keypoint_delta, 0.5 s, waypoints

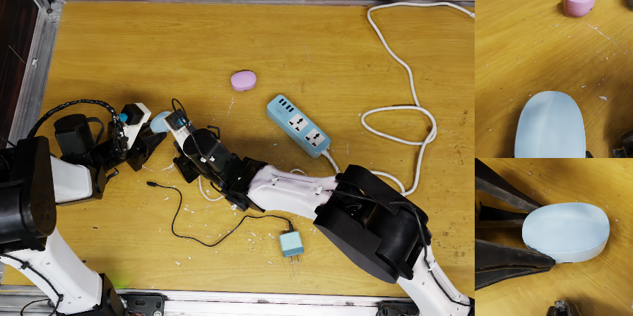R -132 777 301, -62 55 56, 72 11 69, 9. L -187 776 334, 66 42 63, 69 0 -72, 38. Camera 793, -1 95 33, 100 1 0

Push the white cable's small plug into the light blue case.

R498496504506496510498494501 L500500500496500504505500494
